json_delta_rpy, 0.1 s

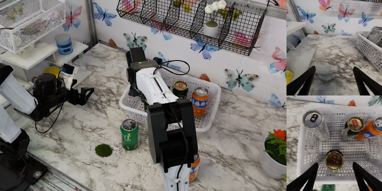R 402 11 150, 56 6 -83, 13 -99 1, 87. L 352 303 100, 96 -7 -26, -7 -100 4, 93. Camera -229 -328 823, 62 37 -69, 51 -86 0

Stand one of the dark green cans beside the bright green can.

{"right": {"position": {"x": 0.7, "y": 0.4, "z": -7.1}, "grip": 0.94}}
